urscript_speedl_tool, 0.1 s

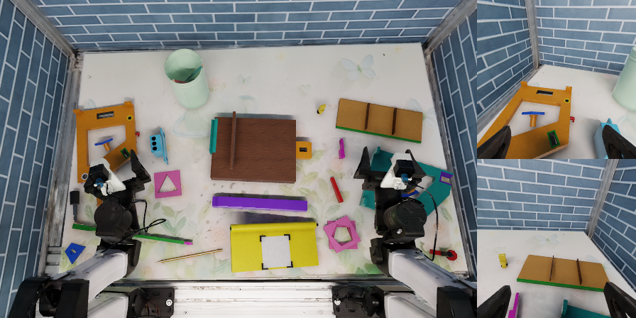R 349 722 204, 13 11 99, 99 -11 -12, 92. L -329 736 194, -31 14 94, 95 -2 32, 92. Camera 868, -2 97 26, 100 2 0

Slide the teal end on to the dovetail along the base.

speedl(in_tool([-0.061, 0.017, 0.029, -0.09, -0.43, 0.36]), a=5) # right
rq_move(106) # right
speedl(in_tool([-0.027, 0.051, 0.016, -0.22, -0.31, 0.31]), a=5) # left
rq_move(0) # left
